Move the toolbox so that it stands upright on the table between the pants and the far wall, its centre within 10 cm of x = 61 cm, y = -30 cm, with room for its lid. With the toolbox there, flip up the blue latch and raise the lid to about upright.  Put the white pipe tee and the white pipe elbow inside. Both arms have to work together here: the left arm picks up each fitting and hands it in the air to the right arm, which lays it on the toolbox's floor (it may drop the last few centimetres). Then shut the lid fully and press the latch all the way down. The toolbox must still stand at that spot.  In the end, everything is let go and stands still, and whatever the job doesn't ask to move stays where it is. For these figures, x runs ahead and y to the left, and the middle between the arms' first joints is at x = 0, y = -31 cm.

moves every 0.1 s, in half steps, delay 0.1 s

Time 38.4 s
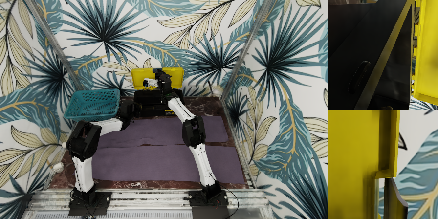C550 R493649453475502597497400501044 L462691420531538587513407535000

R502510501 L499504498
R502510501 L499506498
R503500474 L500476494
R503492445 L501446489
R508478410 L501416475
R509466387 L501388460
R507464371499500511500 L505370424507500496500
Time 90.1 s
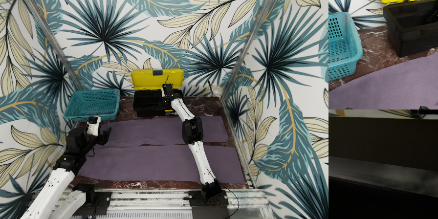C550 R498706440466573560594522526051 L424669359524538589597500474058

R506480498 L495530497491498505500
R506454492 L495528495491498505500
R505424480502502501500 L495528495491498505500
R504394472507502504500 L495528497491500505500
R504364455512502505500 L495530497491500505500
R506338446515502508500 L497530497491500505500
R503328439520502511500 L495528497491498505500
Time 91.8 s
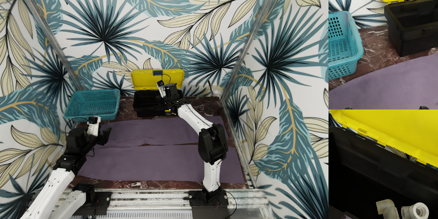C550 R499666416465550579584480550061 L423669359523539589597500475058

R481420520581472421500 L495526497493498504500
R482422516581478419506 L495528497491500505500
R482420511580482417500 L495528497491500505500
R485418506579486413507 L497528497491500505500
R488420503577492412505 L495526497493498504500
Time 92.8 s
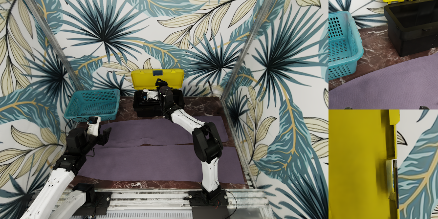C550 R493650425473508596503401510079 L423669359523539589597500475058

R499468525513502494500 L495528497491500505500
R506470507508500500500 L495528497491500505500
R501470502507500502500 L495528497491498505500
R501472502507500504500 L495526497493498504500
R501476502505500505500 L495526497493498504500
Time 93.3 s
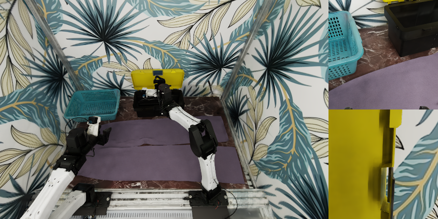C550 R492649430474506597497400505079 L423669359523539589597500475058

R501476502505500505500 L497528497491500505500
R500476500505500505500 L497528497491500505500
R500478500505500505500 L497528497491500505500
R502478501505500505500 L497526497493500504500
R501478502505500505500 L497528497491500505500
R501478502505500505500 L497528497491500505500
R500478500505500505500 L495528497491500505500
R501478502506500507500 L495526497493500504500
R501478502506500507500 L495526497493500504500
R501478502506500507500 L495528497491498505500
R500478500506500507500 L495528497491500505500
R501478502505500505500 L495528497491500505500
R501480502504500505500 L497526497493500504500
R500482500504500505500 L495526497493500504500
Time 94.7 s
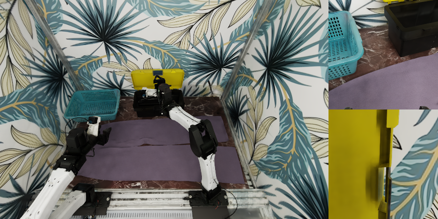C550 R492648430474505597496400504079 L423669359523539589597500475058

R502484499 L495526497491498505500
R502486499 L495528497491500505500
R500486500 L495528497491500505500
R500486500 L497526497493500504500
R500486500 L495526497493500504500
R501486516 L495526497493498504500
R499484532 L495528497491500505500
R498486544 L495528497491500505500
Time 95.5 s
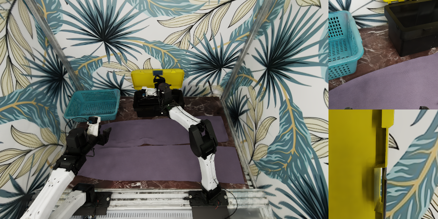C550 R492646431475503597497400502079 L423669359523539589597500475058

R497502549 L497528497491500505500
R495512547494498500500 L495526497493500504500
R492516546493496498500 L495526497493498504500
R490516546493496498500 L495528497491500505500
R490514546493496498500 L495528497491500505500
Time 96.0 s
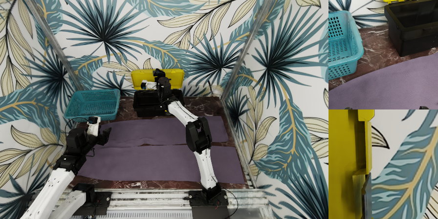C550 R492643441476499597499400499079 L423669359523539589597500475058

R492516531493496498500 L497528497491500505500
R494522514491496498500 L495526497493500504500
R495522504491496498495 L495526497493500504500
R494516502494496500495 L495528497491500505500
R494514502496496499490 L497528497491500505500
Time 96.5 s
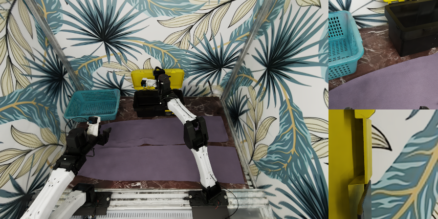C550 R492643446476501597499400500076 L423669359523539589597500475058

R494512502496496501490 L497528497491500505500
R496510501496496501490 L497526497493500504500
R496512501496498501490 L497526497493500504500
R496512501496498501490 L497526497493500504500
R496512501496498501490 L497528497491500505500
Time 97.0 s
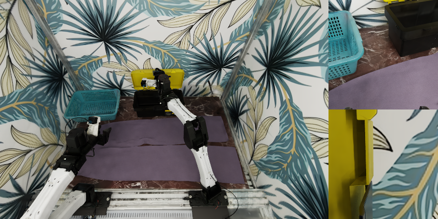C550 R491643446475501597498400501058 L423669359523539589597500475058

R496512501496498501490 L495530497491500505500
R496512501496498501490 L497526497493500504500
R496512501496498501490 L497522497493500504500
R496512501496498501490 L497522497493500504500
R496510501496498501490 L496520499495500504500
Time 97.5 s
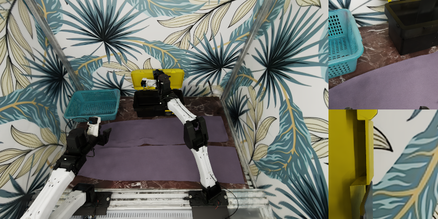C550 R491644446475501597498400501039 L423670359523540589597500475058

R496508501496498501490 L498518499495500504500
R498506501498498501490 L498518499495500504500
R498500501500498500490 L496518499495500504500
R500498500500500500490 L496518499495500504500
R500498500500500500490 L498518499495500504500
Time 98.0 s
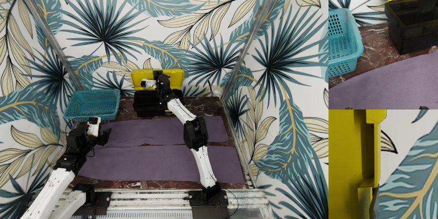C550 R491645446474503597498400503020 L423670359523540589597500475058

R500498500500500500491 L497518497495500504500
R502494501502500501493 L497516497
R502490499502500501494 L498518499495500504500
R502488499502500501495 L498518499495500504500
R502494499502500499495 L498518499495500504500
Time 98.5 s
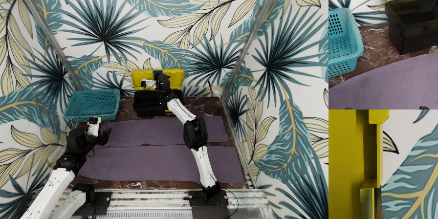C550 R491645446474503597499400503005 L423670359523540589597500475058

L497516497495500504500
L498518499495500504500
L498518499495500504500
R502500499499500498505 L498518499495500504500
L497516497495500504500
L497516497495500504500
L497516497
L498516499
L498516499
L498514499
L498510499
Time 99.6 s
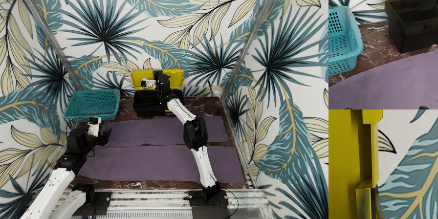C550 R491645446474502597500400502004 L423671359523541588597499475058

L498510499
L498508499
L498508499
L498508499
L498508499
L498508499
L498508499
L498506499
L498504501
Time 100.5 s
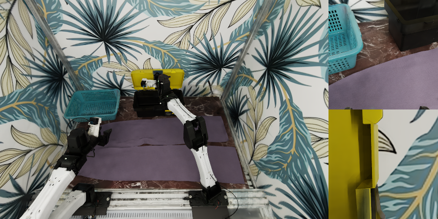C550 R491645446474502597500400502004 L423672359523542588597500475058

hold
R502504472
R504506447
R505512424
R504516420
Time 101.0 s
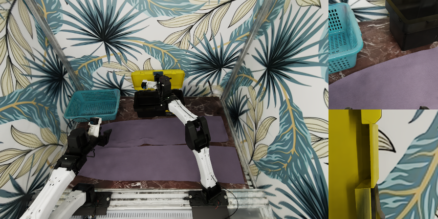C550 R492645442473502596500400502004 L423672359523543588597500475058

R505524422
R503530424
R503536424
R504540426
R503546430
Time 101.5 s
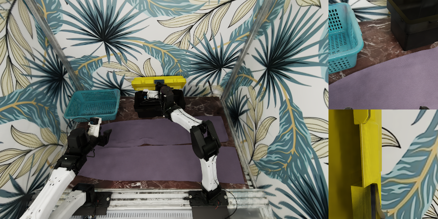C550 R494650426472503596500400503004 L423672359523543588597500475058

R502550433
R501556437
R501560439
R501564446
R500568450
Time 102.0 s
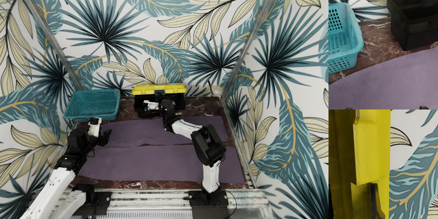C550 R495660413473503596500400503004 L423672359523543588597500475058

R502568456501506498514
R502564458504506499500
R503550468503506503521
R502532477507504510512
R499522488501504512517
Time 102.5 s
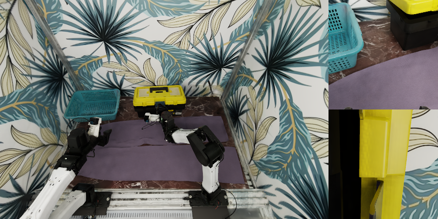C550 R496678405473511596492401509026 L423673359523543588597500475058

R496522493496506514511
R495524495483506513509
R493536491472506512500
R492538494470506511500
R491528498470506513500
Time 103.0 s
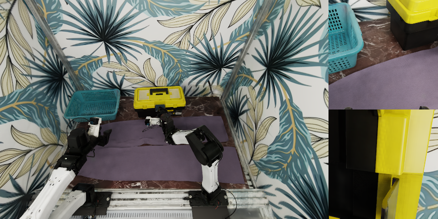C550 R497688403475523594490403521043 L423673359523543588597500475058

R489516505477506513500
R490518509479504512500
R491512507484504511500
R488506503491502511500
R488502501495502512500
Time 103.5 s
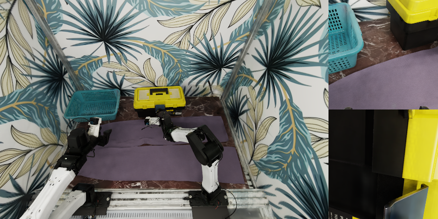C550 R496692404476535590491406534043 L423673359523543588597500475058

R490500501497502511500
R490498503499502511500
R490496503499502511500
R488494503501502510500
R490494503501502512500
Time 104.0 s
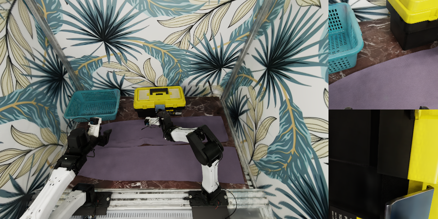C550 R496693404476537590491407536043 L423673359523543588597500475058

R488494503501502512500
R489494505501502512500
R489494505501502512500
R488492503501502512500
R488492503501502512500
R489492505501502512500
R489492505501502512500
R489492505501502512500
R491492505501502512500
R491492505501502512500
R491492505501502510500
R491492505502502508500
R491492505502502508500
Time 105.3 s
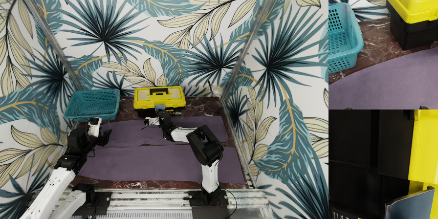C550 R496693403476538589492407537043 L423673359523543588597500475058

R491492505502502508500
R491492505502502508500
R491492505502502508500
R491492505502502508500
R492500509502502508500
R493510512502502508500
R494518514504502505500
R494522514
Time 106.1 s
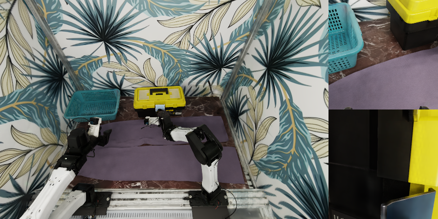C550 R496694404475538589494407537043 L423673359523543588597500475058

R496518516
R497512520504502505500
R498504523505502505500
R498500528505502505500
R500496521505500505500
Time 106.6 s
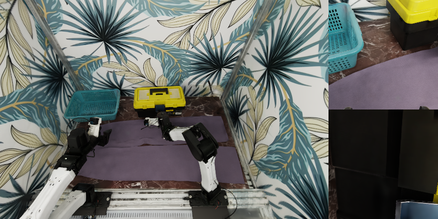C550 R495699406476539589494408539043 L423672359523543588597500475058

R500492515505500505500
R500488508505500505500
R500488508507502504500
R500488508507502504500
R500488508507502504500
R500488508507502504500
R500488508507502504500
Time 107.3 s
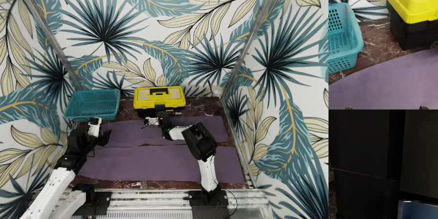C550 R495700408475539589494408539043 L423672359523543588597500475058

R500488508505502505500
R500488506505502503500
R502490506
R502490506
R501490504
R501490504
R501490504
R501490504
R501490504
R501490504
R501492504
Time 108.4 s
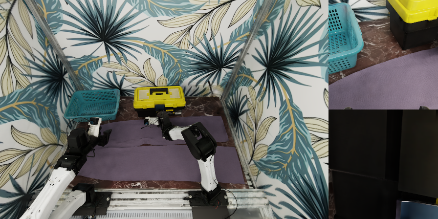C550 R494700408475537589495407537043 L423672359523543588597500475058

R501494504
R501494502
R501496502
R501496502
R501496502
R501496502
R501496502
R501496502
R501496502
R501496502
R503494480
R505492459
R507488431502500501507
